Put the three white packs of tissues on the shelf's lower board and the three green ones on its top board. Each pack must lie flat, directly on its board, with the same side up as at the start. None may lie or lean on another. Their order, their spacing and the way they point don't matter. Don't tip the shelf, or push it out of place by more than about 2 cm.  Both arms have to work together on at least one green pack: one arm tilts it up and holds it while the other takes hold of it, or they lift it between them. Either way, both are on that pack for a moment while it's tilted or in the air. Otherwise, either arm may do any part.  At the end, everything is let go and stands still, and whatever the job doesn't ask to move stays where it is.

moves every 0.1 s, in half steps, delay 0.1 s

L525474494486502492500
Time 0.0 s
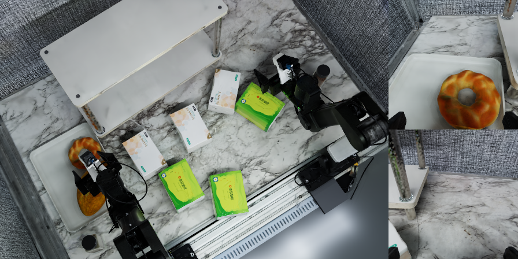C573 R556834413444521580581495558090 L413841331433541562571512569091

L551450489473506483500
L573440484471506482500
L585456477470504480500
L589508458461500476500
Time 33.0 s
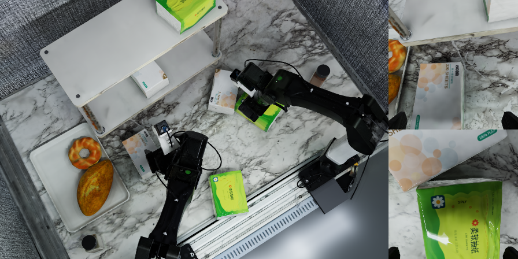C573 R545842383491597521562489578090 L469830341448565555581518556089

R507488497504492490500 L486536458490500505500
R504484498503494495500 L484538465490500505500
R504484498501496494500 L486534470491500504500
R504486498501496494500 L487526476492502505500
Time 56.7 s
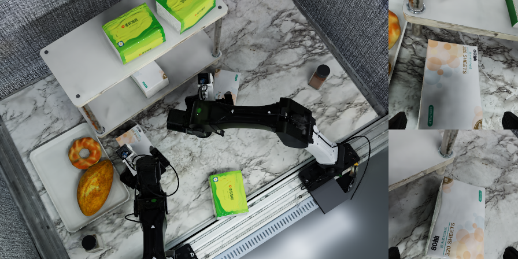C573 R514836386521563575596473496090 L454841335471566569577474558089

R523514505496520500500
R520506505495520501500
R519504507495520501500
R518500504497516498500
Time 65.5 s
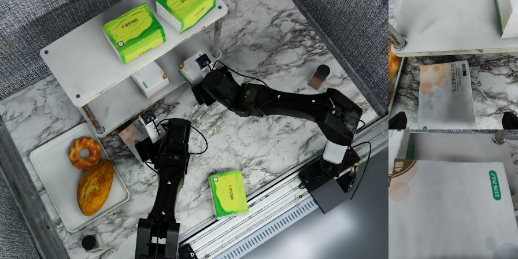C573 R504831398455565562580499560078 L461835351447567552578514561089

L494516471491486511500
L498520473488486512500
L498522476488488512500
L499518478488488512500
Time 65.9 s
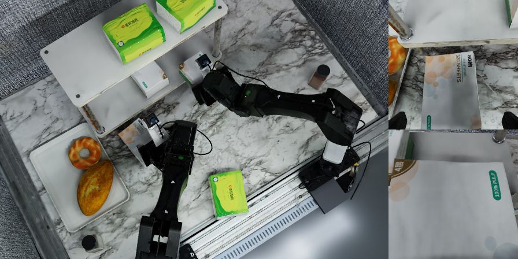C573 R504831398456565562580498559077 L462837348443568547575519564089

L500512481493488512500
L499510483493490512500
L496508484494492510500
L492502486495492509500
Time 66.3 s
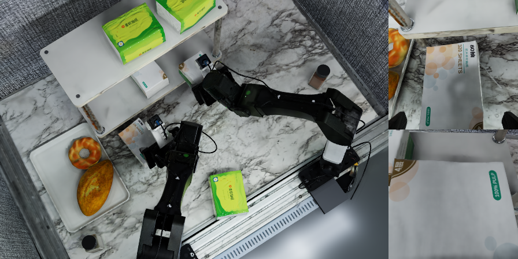C573 R504831398456565562580498559077 L463840347440568543573523565089

L492498490498494508500
L493496493499494506500
L494498494499496506500
L494498494499496506500
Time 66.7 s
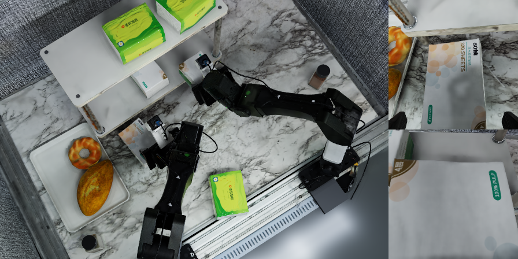C573 R504831398456565562580498559077 L463840346439568541571524566089

L496498495499496506500
L496500495
L498500496
hold
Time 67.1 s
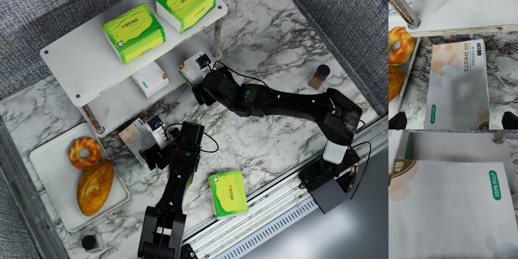C573 R504831398456565562580498559077 L463840345437566540570527567089

hold
hold
hold
R488506516501500498490 L484524511498504499500
R477512533503502495490 L468546525498508499500
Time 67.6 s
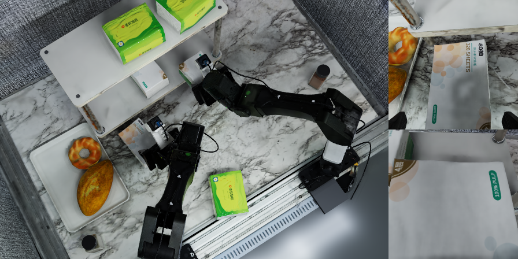C573 R504831398456565562580498559077 L462840345436566540569527567089

R472514539503502495490 L467552527498510499500
R461510551506504494490 L470558526499510497500
R457504558508504495490 L481550531502510497500
R447502571508502498490 L486538527504510493500
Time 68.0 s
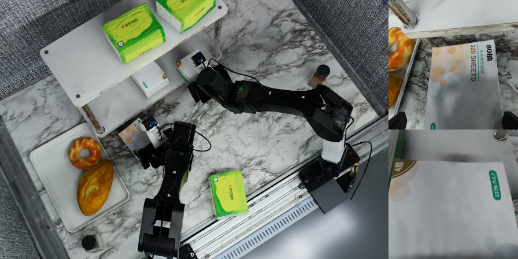C573 R500836403459567563581495558077 L457847348435565539569529566089

R446506577 L486528515504508493500
R446510580 L487518506505506491500
R456504560 L492512505504506493500
R456512553 L491512499506506490500
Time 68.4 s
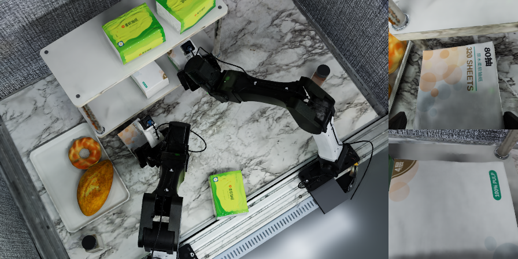C573 R493838415462565566583493555077 L455851350437565541571527566089

R453520551500494500490 L489514495508506486500
R451526550499494502490 L487520490514504481500
R458532545498494499490 L488516493522504476500
R474524527498494499490 L495516501527506472500
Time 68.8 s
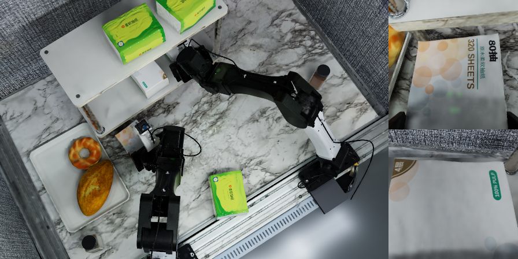C573 R487842422462565566583493555077 L452855347440567542571522566090

R479514515499494502490 L499522506529506468500
R484510507499494502514 L505522510525508475500
R485510505499494502514 L509518515521508480500
R487508506499494502511 L512506519517506487500
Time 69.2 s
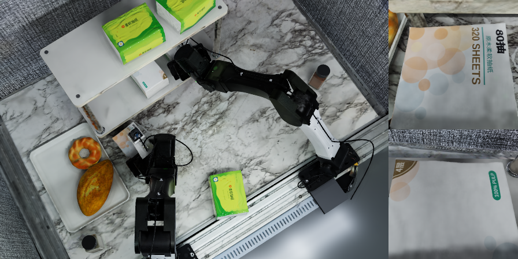C573 R486844424462565566583492555084 L450859345447569548573509568090

R488506504 L509502520513506489500
R498494492 L509502515510504492478
R505480480 L508504510507504493478
R522466460 L506504509504504493486
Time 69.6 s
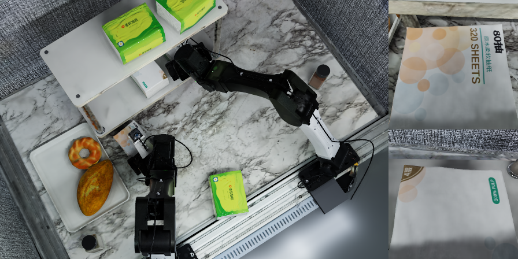C573 R486844424462565566583493555090 L451859347449568552574504567080

R535448442 L507504507504504493491
R534432444 L507504507504504493492
R530422439501498505500 L507504507504504493492
R536432438 L504504505503502495490
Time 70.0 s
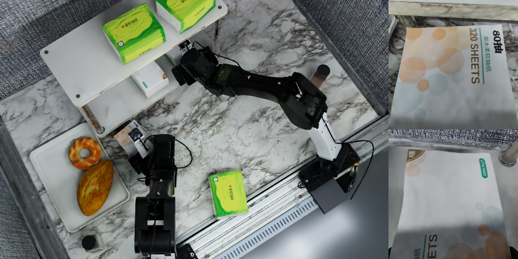C573 R491839418461566565582492557090 L452859348450568553574503567077

R544448436 L502506501
R540460447 L501506498
R534464455 L500506496
R532468463 L500506496
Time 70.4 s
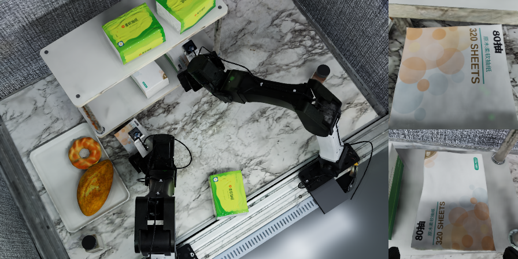C573 R495831410460565565582493557090 L452859349451568555575501566077

R530472467 L500506496
R528472470 L500506496
R523474474 L499506495
R522478476 L500506496
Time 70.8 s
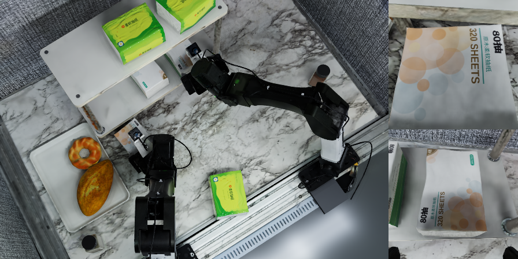C573 R498828406460565565582493557090 L452859349451568555575500566077

R521482478 L500504496
R521482478 L500504496
R521482478 L500504496
R517482480 L500504496
